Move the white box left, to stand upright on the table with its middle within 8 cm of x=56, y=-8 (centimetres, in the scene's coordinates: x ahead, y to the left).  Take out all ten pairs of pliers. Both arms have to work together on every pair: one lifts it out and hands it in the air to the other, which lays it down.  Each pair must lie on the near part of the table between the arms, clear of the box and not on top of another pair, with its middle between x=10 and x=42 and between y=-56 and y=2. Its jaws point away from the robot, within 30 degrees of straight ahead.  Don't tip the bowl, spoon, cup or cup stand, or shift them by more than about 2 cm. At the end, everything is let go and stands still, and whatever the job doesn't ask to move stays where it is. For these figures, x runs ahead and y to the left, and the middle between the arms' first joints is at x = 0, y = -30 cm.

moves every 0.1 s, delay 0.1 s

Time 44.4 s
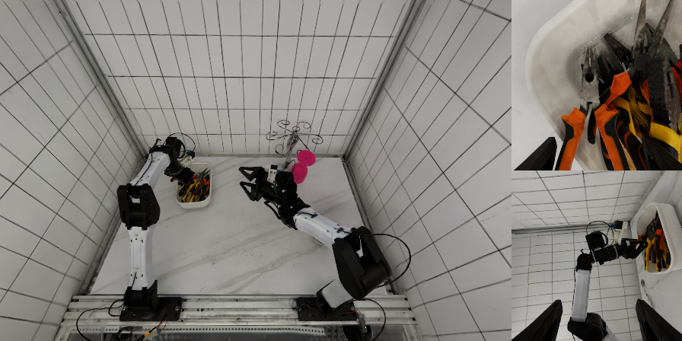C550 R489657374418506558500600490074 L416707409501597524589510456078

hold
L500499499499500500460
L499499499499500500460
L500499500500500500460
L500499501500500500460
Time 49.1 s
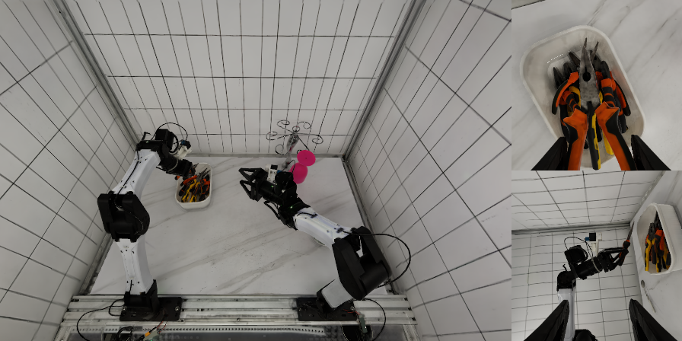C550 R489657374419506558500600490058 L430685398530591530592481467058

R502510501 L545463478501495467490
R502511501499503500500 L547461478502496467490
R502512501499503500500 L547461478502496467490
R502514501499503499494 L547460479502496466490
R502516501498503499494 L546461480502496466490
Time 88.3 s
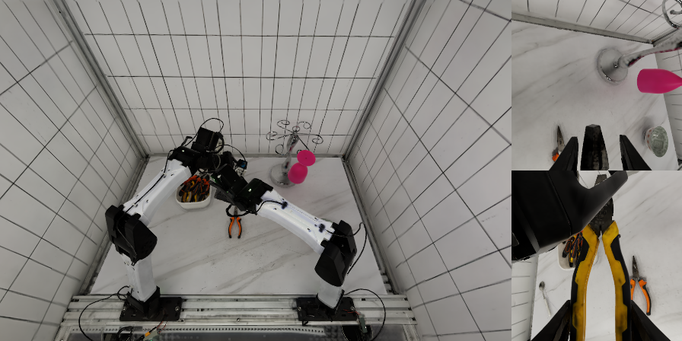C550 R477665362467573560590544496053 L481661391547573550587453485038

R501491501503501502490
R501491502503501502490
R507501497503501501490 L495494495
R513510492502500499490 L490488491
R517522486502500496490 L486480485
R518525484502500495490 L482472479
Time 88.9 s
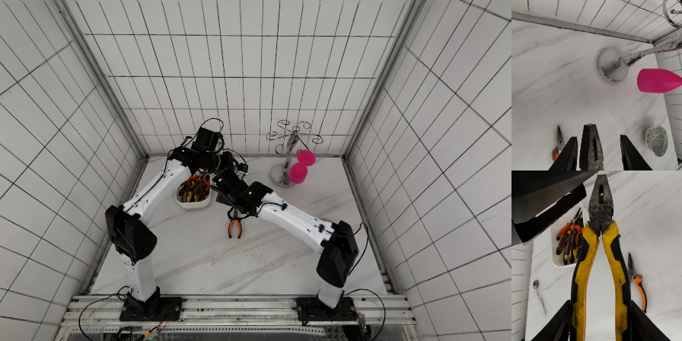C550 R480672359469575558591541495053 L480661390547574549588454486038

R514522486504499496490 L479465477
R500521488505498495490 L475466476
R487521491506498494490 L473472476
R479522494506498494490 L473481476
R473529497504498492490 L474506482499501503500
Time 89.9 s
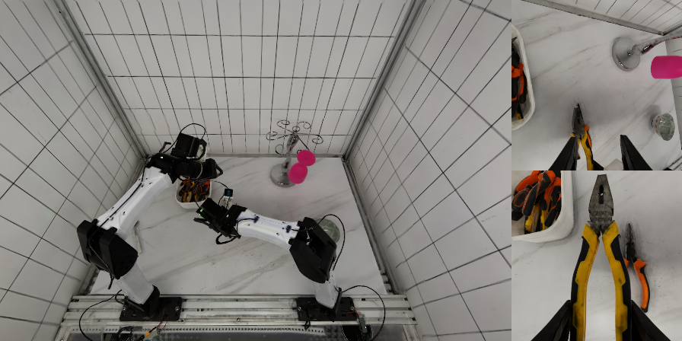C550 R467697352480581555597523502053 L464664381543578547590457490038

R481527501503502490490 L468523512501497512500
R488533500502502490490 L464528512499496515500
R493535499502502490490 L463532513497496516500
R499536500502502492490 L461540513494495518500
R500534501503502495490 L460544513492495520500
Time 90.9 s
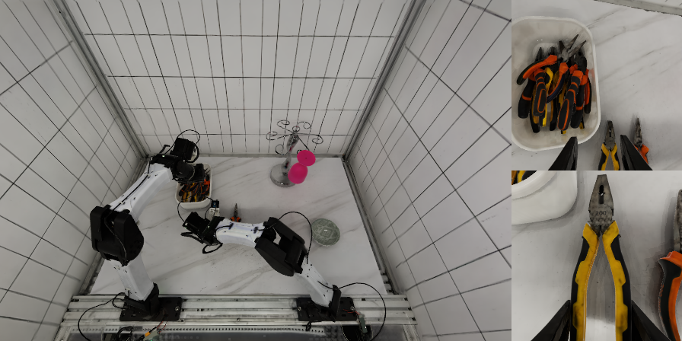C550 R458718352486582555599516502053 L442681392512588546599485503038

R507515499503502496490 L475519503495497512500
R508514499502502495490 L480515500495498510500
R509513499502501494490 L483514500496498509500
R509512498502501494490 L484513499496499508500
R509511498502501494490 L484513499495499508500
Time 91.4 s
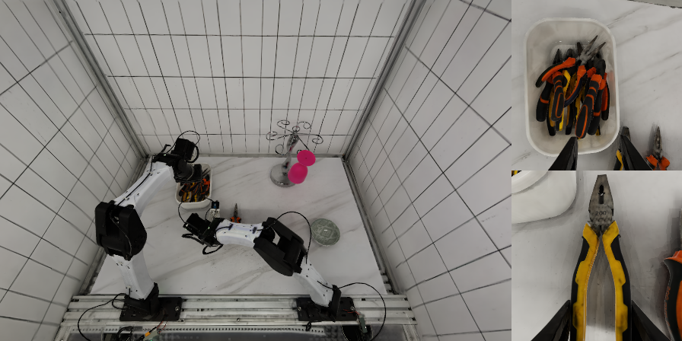C550 R458719352485582555599517502053 L438685394504589545600492506038

R509511498502501494490 L483514500495498508500
R509511498502501494490 L483514500495498508500
R508510498502501495490 L484514498495498508500
R506507499501501496490 L486512497495499507500
R504503500 L488510497496499506500
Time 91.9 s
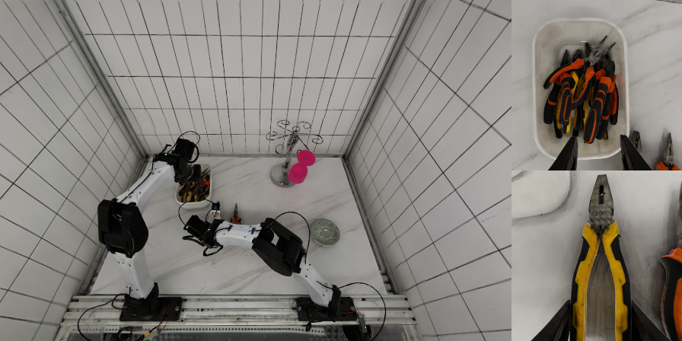C550 R460722351489582557599512502053 L435687395500590543600497508038

L490509496496500505500
R501498500 L490508496496500504500
L491508496496500504500
L491508496496500504500
L493508496496500504500
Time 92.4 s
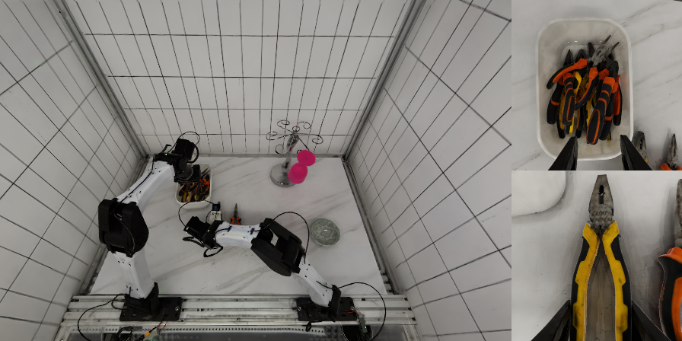C550 R460722352490581557599512501053 L434687395498590543600499508038

L495506497497500503500
L497503498
hold
hold
hold
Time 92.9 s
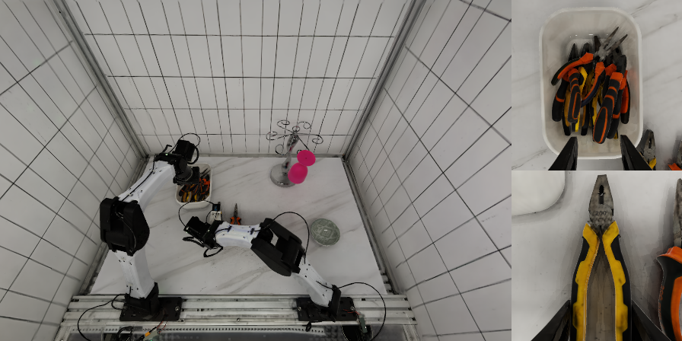C550 R460722352490581557599511501053 L432689394495592540600502508038

R499498500
R499498500
R499498500
R498498500500500501518 L500501499499501495500
R498498500500500501518 L499503499498503492500
R499498500500500501516 L498506497495506485500
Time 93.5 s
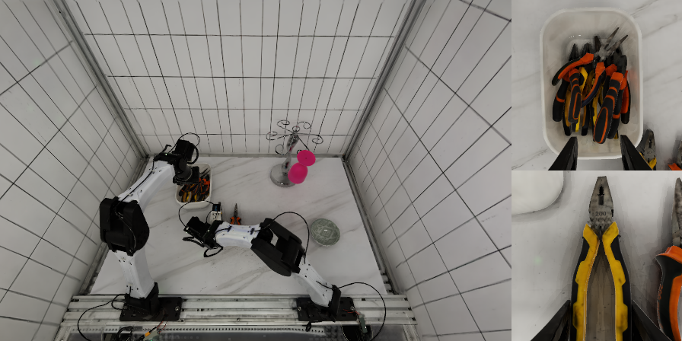C550 R461722352491581558599511501069 L432689394497592539600500508038

R498499499 L500509495493509480500
R498493498499499502500 L503511492491511477500
R498486498500499503500 L506514490490513475500
R498477498501499505500 L510514490490515473500
R498470498502499506500 L511511490490515472500
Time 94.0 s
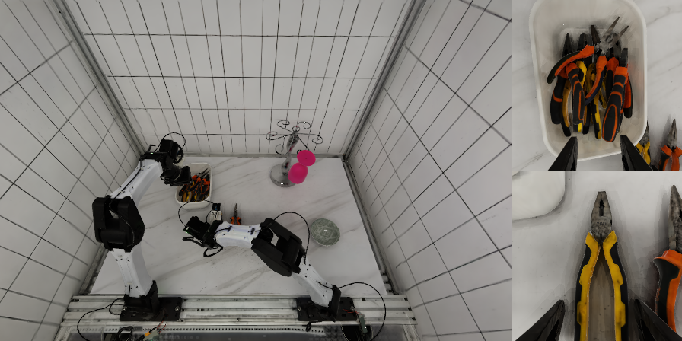C550 R460719352489580559599512501069 L426693393521593530597477502038

R499465498503499507500 L513511490491515472500
R501467497503499506500 L516512490492514473500
R504479497502499503500 L518509490494512478500
R505485496501499501500 L521510492496509484500
R506491496500499500500 L523509495498506489500
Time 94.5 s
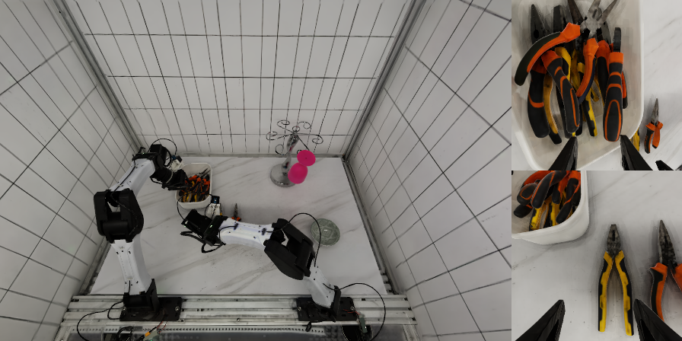C550 R458704353481574564597523502069 L427700392546587517589454495038

R506492496500499500500 L522509498499505492500
R507491495 L520513498499503493500
R507494495500499499500 L518514496498503494500
R507498495 L518513495498503495500
R507501495499499498500 L517512497498502495500
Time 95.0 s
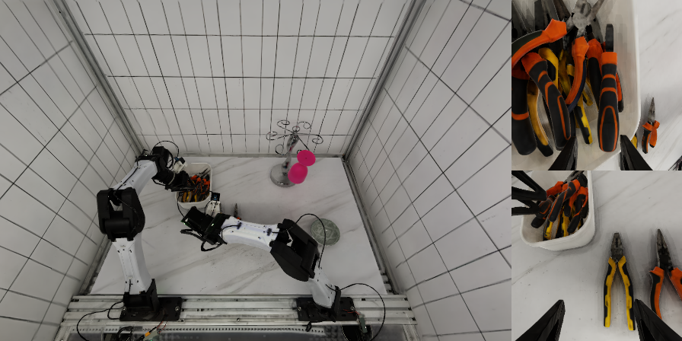C550 R458699353479572566596526502069 L429702392549586517587452492038

R507502496 L517512497498502495500
R507501496 L517514496497501495500
R507500496499499498500 L517514495497501495500
R507501496 L516512495497501495500
R507502496 L514509495497501495500
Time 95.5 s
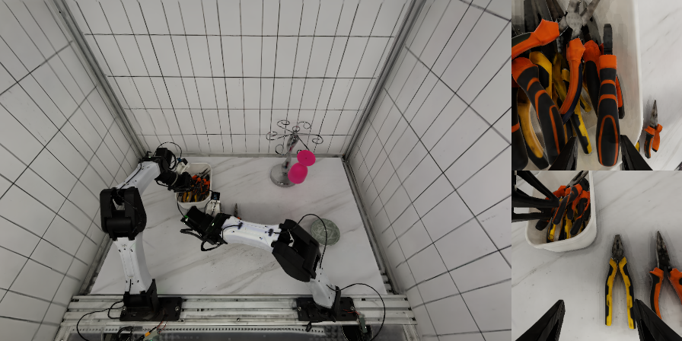C550 R458697353478572566596527503069 L431704393549585518587452491038

R507504496498499498500 L512507495497500495500
R507506495498499497500 L512506494496500495500
R506506496498499497500 L511506493496500495500
R504506497498499498500 L512506493496501495500
R502504497 L510505493497501496500
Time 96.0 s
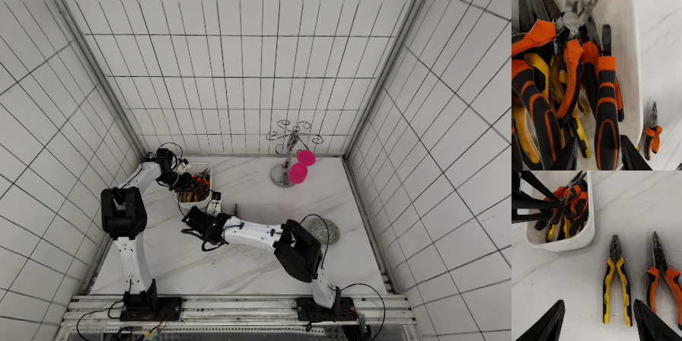C550 R459697353479572566596526502069 L433705393551585517586450491038

R501503498 L507503496498500497500
L503501498
hold
hold
hold
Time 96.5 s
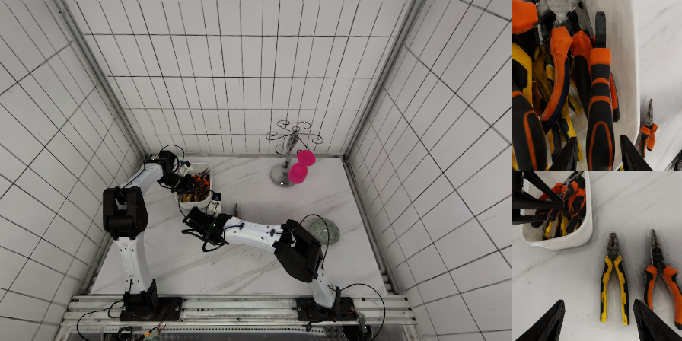C550 R460698352479573565597526503069 L435707392553583515585447492038

hold
hold
L500500500
L501501500
hold
hold
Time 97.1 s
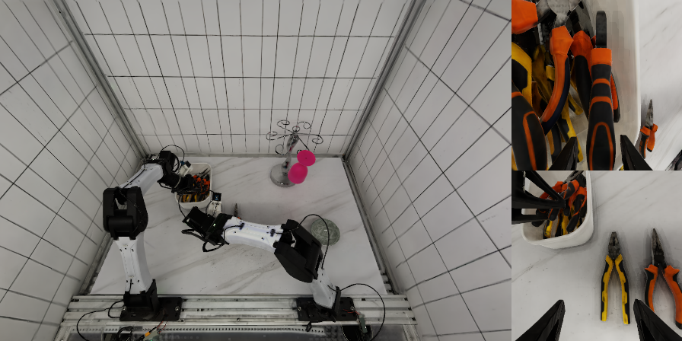C550 R459698352478573565597526503069 L435707392553583515585447493038

L501499501500501501462
L501499501500501501462
L500499501500501501477
L500499501500500501477
L500499501500500501477
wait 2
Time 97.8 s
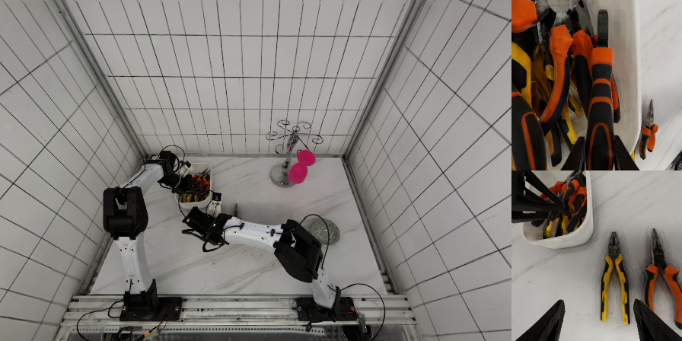C550 R459698352479573565597526503069 L435707392553584515585448492024

hold
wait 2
L500493499502498497490
L500486498504496495490
L500480497505495492490
L501474495507494490490
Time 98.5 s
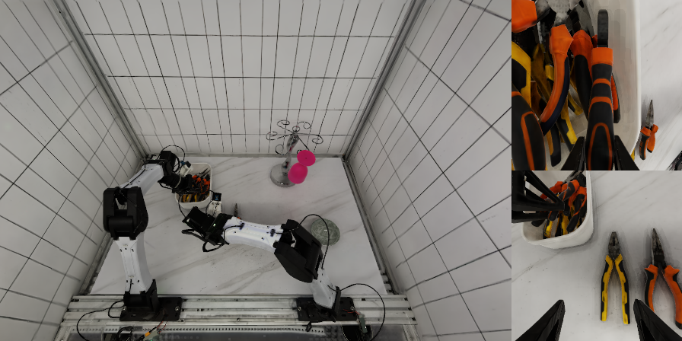C550 R459698352479573565597526503069 L435707391553583516585447494024

L501466496508496491490
L501459499510498493490
L502461502510500495490
L504467503509501495490
L505471503509501495490
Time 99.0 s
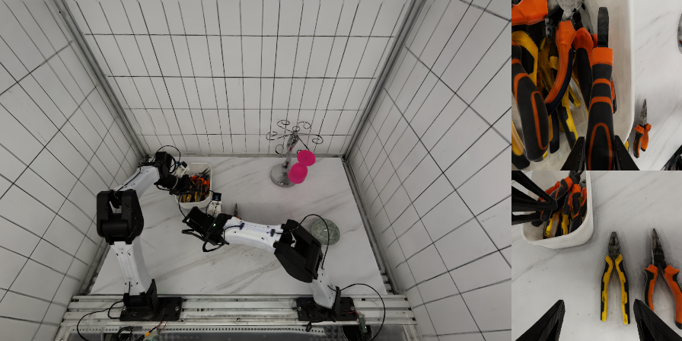C550 R459698352479573565597526503069 L433704390554582520584445497024

L505472504509501495490
L505472504509501495490
L505472504509501495490
L505474504509501495490
L506479505507502495490
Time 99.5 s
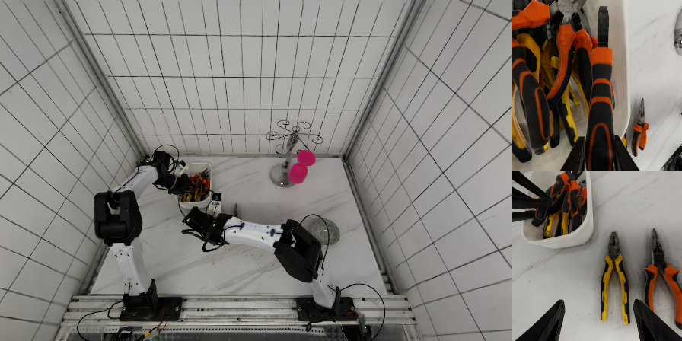C550 R459698352479573565597526503069 L433700390554581522583445496024

L506488505505502495490
L502499503
L498506501
L497507500
L497507500
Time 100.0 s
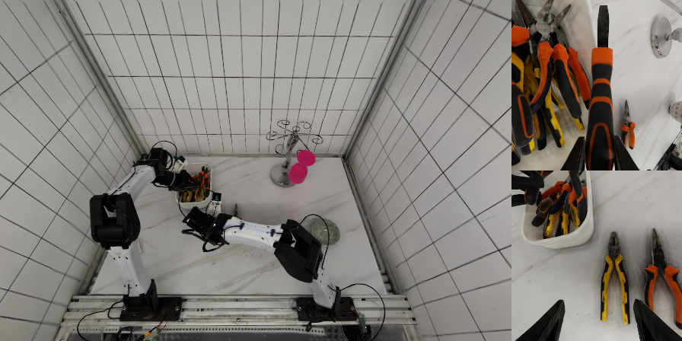C550 R459698352479573565597526503069 L436695391560576526580440491024

L497507500
L498507500
L498507500
L498507500
L497507500
L498506500
L498505500
L498503500
L498502499
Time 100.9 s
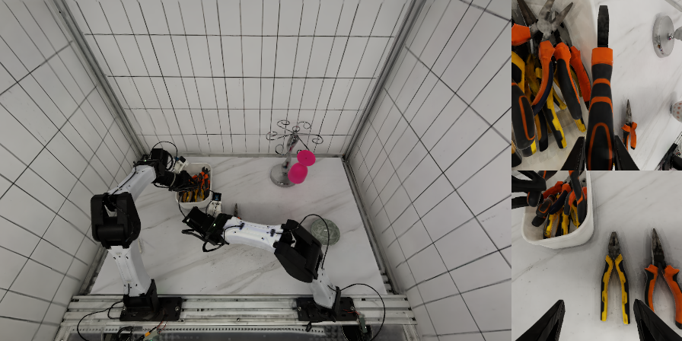C550 R459698352478573565597526503069 L435696391559576525580441491024

L499502499
L499502499
L499502499
hold
hold
hold
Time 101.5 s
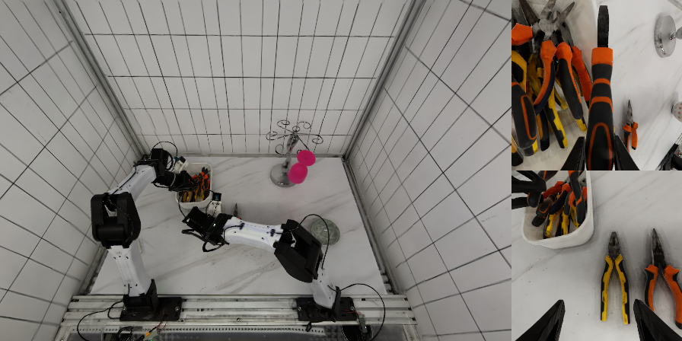C550 R459698352478573565597526503069 L435696391559577525581441491024

hold
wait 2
R504492503501499499500 L500493501502502503490
R508485505502497498500 L499485503504505506490
R515472510504495496500 L498465505509507507490
R521462513505493494500 L500447507514509506490
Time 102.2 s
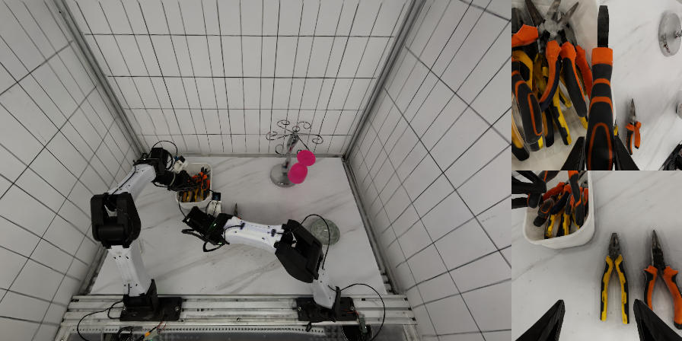C550 R460695352477572566597525506069 L433694392555580526584446489024

R525457516506492493500 L502431503516506497490
R527458516505491491500 L504420498517502490490
R525460514505490491500 L512416493518499482490
R516474508503492492500 L514428493516499483490
R514471508503491493500 L519428494518498480490
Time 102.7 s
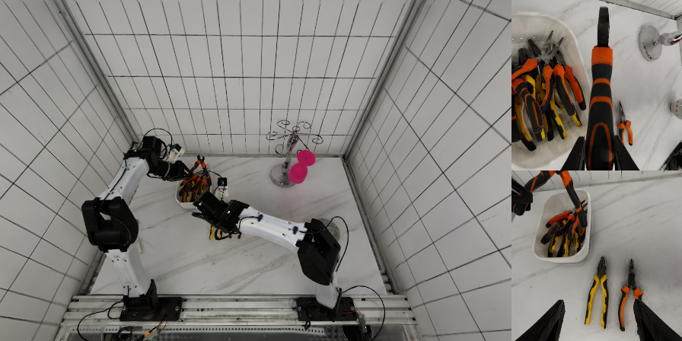C550 R470679359478568570597517514069 L434674392559573536581445479024

R513467509503491494500 L530444493517497478490
R516459512504490494500 L539453492518496476490
R514461512504492496500 L536457495517497479490
R513461510504492496500 L543451499521498479490
R513464508503491495500 L544447502524497478490
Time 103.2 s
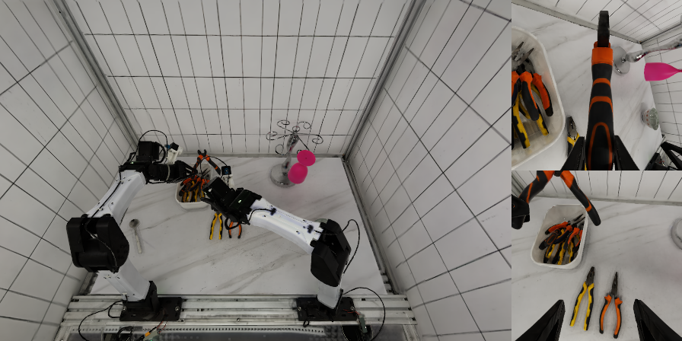C550 R476668364476566571597510523069 L444668388567557547571433479024

R511471507502492495500 L538450500522497480490
R514467509503492496496 L540447499523497480490
R515464509504491496500 L539444501526495479490
R513466508503492496500 L533447500524494481490
R513463508504492496500 L535444498525494480490
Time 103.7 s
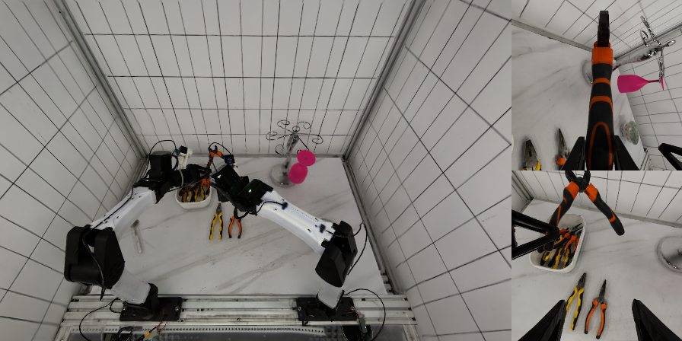C550 R482658368475565572595502530066 L460665385574538555559424473024

R514462508504491496500 L535440499527493479490
R513469506503492496500 L529441498526493480490
R515467507503492496500 L531438496526493479490
R515464508504491495500 L531436495527492477490
R512468507503491496500 L525439496526492478490
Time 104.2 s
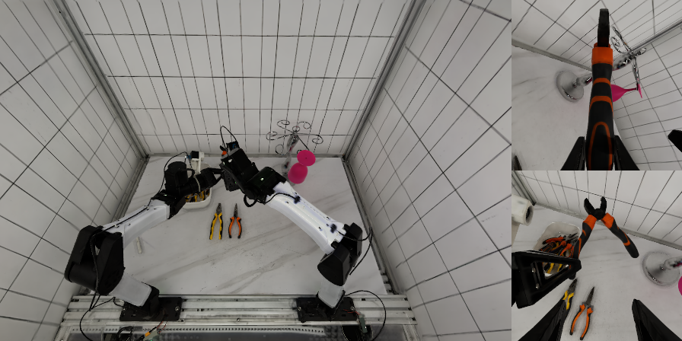C550 R487647372474563573593496536066 L474661384575520563549420466024

R513468508503491496500 L528443494525492477490
R512472507502491495500 L528448495524491476490
R510477507502491495500 L523455496521491478490
R507482508501492495500 L520456493520492479490
R505491508499492494500 L514455493519492479490
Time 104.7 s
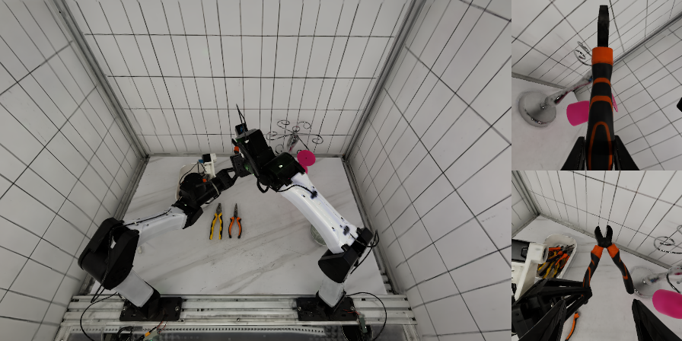C550 R495630376470557577590490542066 L491654381573494568536419454024

R503495508499493494500 L510454493519492480490
R502497507498493494500 L507456493517493481490
R501498506498494495500 L505456493516495482490
R498501506498495497500 L500456494514496484490
R498504505498496497500 L498455494514497485490
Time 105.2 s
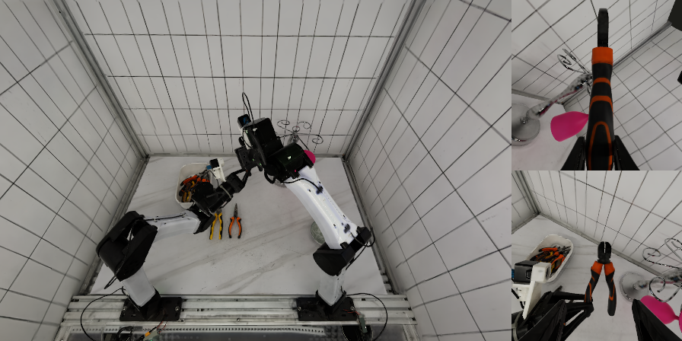C550 R498624378469557576587485547066 L497652380567481571531420449024

R498504505498496498500 L499456494513497486490
R497501506498496498500 L501458493513498486490
R498499506499496499500 L504461492512498487490
R498500506499496499500 L503464492512499487490
R498504505498497498500 L501465492511499488490
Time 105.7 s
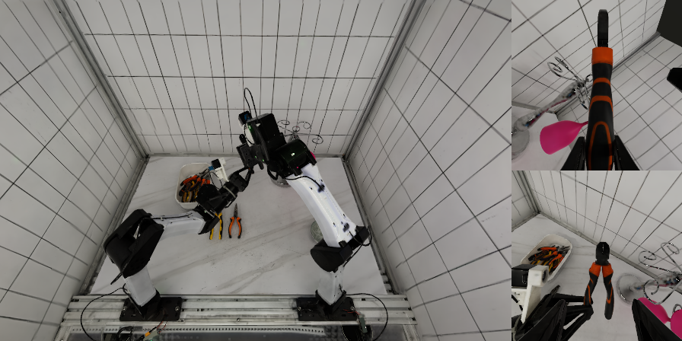C550 R499623378468557576586483549066 L500649380564474572528421446024

R496504505498497499500 L497465493511499489490
R494505505498498500500 L495466493510499490490
R494507504497498500500 L495466493510499491490
R495508505497498500500 L495467493509500491490
R494507505 L496469493509500492490
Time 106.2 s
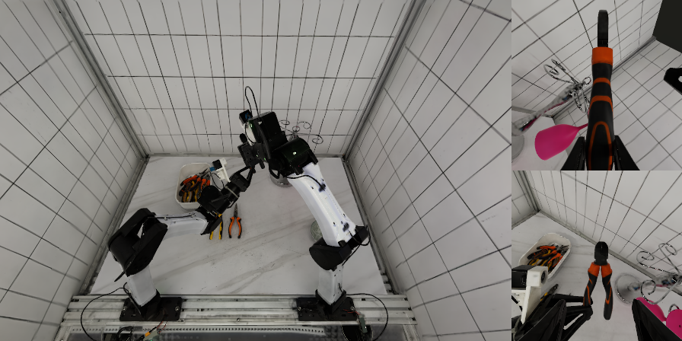C550 R500622379468557576585482549066 L500648380562470572527421445024

R496507504 L496471493509500492490
R497504502 L496478494507500494490
L497485495505500496490
R500497500 L498492497502500498490
R500497500 L499497499
